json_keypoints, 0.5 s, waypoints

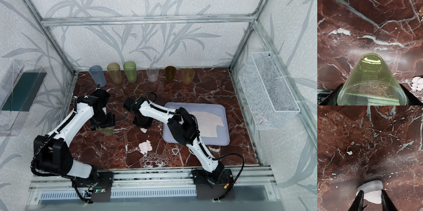R 280 47 26, -2 -1 -100, -26 -96 2, 26. L 242 241 122, -1 0 -100, 22 -98 0, 72. Camera -132 -36 963, 51 0 -86, -2 -100 -1
{"right": {"points": [282.2, 48.6, 146.4, 286.2, 69.3, 26.0, 274.2, 24.9, 26.8]}, "left": {"points": [243.9, 241.5, 241.5, 252.4, 196.2, 121.4, 232.5, 286.5, 121.6]}}

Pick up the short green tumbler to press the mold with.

{"right": {"points": [282.2, 48.7, 146.4, 287.9, 75.3, 25.9, 272.6, 19.1, 26.9]}, "left": {"points": [244.1, 241.4, 241.3, 250.3, 206.2, 121.3, 234.8, 276.5, 121.4]}}
